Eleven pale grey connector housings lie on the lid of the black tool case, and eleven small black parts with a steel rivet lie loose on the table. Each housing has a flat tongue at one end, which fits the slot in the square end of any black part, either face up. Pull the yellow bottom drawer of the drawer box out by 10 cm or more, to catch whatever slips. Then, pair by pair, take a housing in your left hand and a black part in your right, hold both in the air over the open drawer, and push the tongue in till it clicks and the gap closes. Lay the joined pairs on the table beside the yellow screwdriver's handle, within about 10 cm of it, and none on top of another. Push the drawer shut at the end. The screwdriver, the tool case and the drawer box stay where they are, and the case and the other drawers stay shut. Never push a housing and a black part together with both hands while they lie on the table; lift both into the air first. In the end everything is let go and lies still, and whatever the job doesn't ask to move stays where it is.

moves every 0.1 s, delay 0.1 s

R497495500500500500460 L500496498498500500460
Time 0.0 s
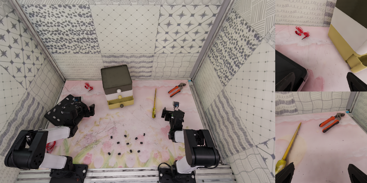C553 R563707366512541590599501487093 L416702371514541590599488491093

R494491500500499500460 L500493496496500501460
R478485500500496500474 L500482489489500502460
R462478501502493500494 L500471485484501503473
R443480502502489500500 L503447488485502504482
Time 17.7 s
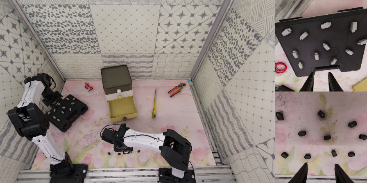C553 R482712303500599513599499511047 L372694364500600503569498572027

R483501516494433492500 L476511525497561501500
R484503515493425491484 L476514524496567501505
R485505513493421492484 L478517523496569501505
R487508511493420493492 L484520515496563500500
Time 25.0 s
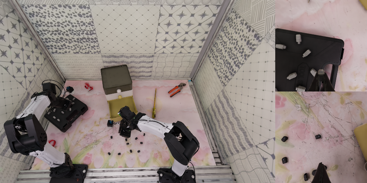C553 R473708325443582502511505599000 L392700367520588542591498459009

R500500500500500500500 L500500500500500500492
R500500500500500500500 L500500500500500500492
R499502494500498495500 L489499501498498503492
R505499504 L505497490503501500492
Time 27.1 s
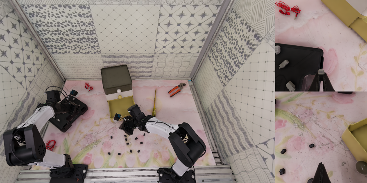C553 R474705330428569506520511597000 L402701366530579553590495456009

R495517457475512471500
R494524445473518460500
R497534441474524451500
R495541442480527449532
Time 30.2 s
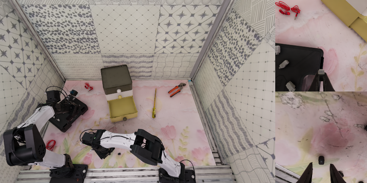C553 R457722298500600500570500571031 L402701366530579553590495456009

R502517499
R502514499
R502512499
R502510499
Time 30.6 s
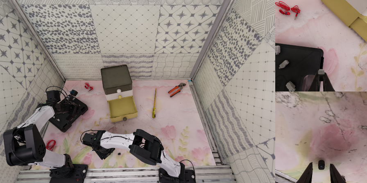C553 R457725297500600500570500571031 L402701366530579553590495456009

R502509499
R503509499
R503509499
R503508499
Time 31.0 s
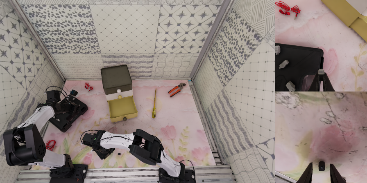C553 R457725297500600500570500571031 L402701366530579553590495456009

R502505500
hold
hold
hold
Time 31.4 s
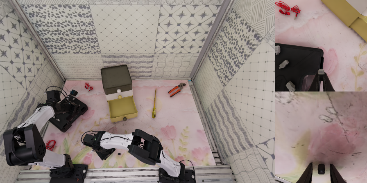C553 R458727297501600499570500571031 L402701366530579553590495456009

R500500500500500500488
R500500500500500500488
R501500500500500499487
R501500501501500499493
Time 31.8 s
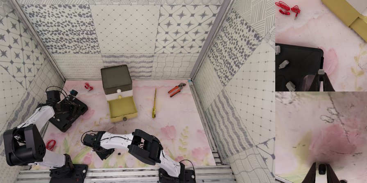C553 R458727297500600499570501571018 L402701366530579553590495456009

R500500501501500500492
R499500501500500500495
hold
hold
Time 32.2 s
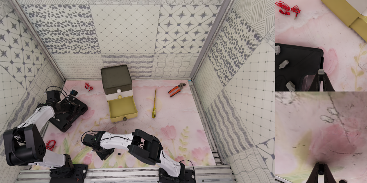C553 R458727297500600499570501571011 L402701366530579553590495456009

hold
R499495501500500500489 L503500500500501500492
R499490501500500500489 L507500500500502500492
R501477507499502504490 L518499500501505499492
R503465512498504508490 L528498500503508498492
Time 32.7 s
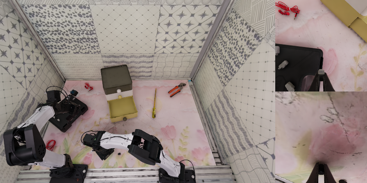C553 R458727297501600499570501571011 L403701366531579553589495455009

R499450524495507525490 L537493503510510494492
R493435532493509540490 L542489506516510490492
R488425542496507556490 L547485505521512485492
R479421549500505567490 L551478507526513482492
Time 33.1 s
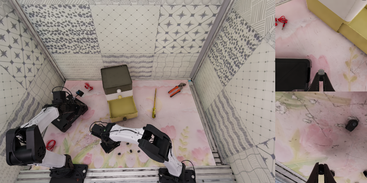C553 R462718305483598493575518563011 L414701367540574554584495445009

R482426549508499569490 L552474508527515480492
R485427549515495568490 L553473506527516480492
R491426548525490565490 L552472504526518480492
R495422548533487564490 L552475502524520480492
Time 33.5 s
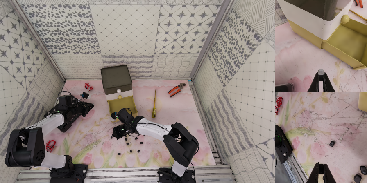C553 R466706321433574498560556556011 L429698368559553561574494433009

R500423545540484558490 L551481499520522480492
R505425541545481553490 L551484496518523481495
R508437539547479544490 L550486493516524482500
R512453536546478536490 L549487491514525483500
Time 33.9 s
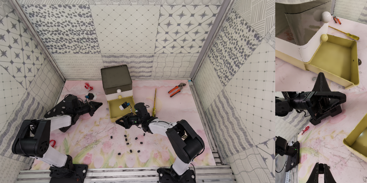C553 R470694338406532508527560575011 L445696369579531553558495418000

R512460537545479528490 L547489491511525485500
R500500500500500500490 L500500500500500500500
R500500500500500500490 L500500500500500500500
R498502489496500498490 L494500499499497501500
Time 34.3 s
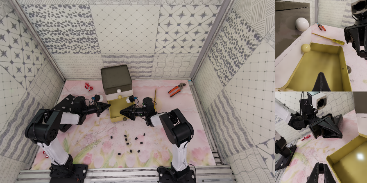C553 R474694350401514505511548587011 L455697368589520540542493410000

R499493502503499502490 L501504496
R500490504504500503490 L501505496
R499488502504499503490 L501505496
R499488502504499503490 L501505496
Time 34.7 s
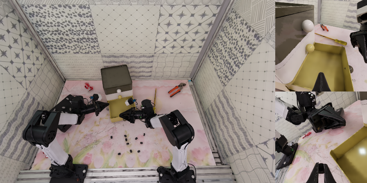C553 R474696348402517504512551585011 L454696369588521542544493411000

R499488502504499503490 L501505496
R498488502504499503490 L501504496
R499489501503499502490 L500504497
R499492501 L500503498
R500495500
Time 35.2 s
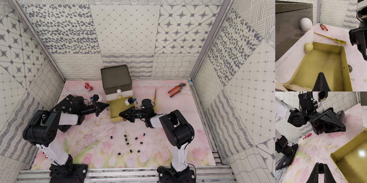C553 R473695348401515504511549586011 L454697368589521541544493410000

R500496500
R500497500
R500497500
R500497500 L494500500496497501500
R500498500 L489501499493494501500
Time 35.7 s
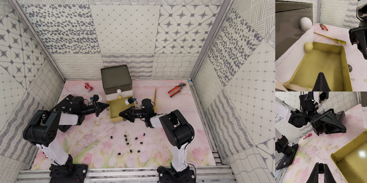C553 R473694348401515503510549587011 L454697368588521542544493410000

R500498500 L472508494478484502500
R500498500 L458512489466476504500
R500498499 L441511487457466505500
L433515484450461506500
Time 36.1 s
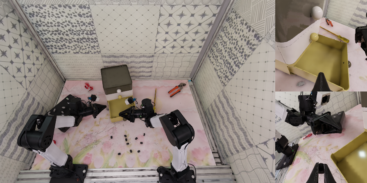C553 R473694348401515503510549587011 L447699366581531549557478421000

L429517482448458505532
L429515481448457505532
R500502500 L429508483452457505521
L430504481454457505500
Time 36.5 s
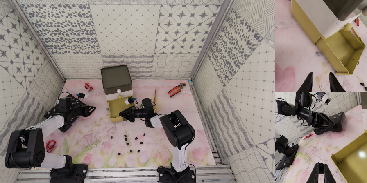C553 R473693348401514504510549587011 L426701364556559558582455466031

L430503478455457506500
L430503476455458506500
L431506475455459506500
L431509473455459506500
